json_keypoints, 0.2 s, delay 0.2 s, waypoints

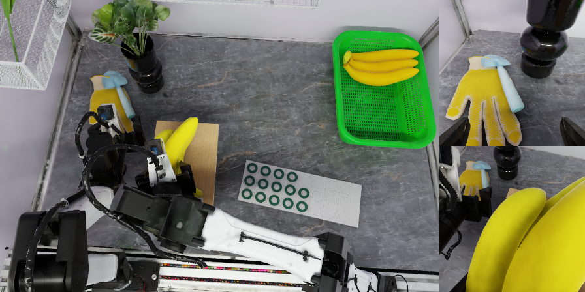R 232 182 208, 72 22 -65, 29 -96 0, 68. L 393 342 92, 91 12 -40, 13 -99 0, 91. Camera 43 53 901, 34 2 -94, 6 -100 0
{"right": {"points": [145.4, 156.1, 286.3, 219.7, 224.1, 207.8, 245.0, 140.1, 207.9]}, "left": {"points": [283.4, 327.4, 139.6, 399.7, 286.8, 91.7, 385.4, 396.9, 92.2]}}

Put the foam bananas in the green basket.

{"right": {"points": [148.3, 135.2, 330.2, 223.4, 200.9, 251.7, 247.2, 121.6, 251.8]}, "left": {"points": [283.4, 327.4, 139.7, 399.7, 286.8, 91.7, 385.4, 396.9, 92.3]}}
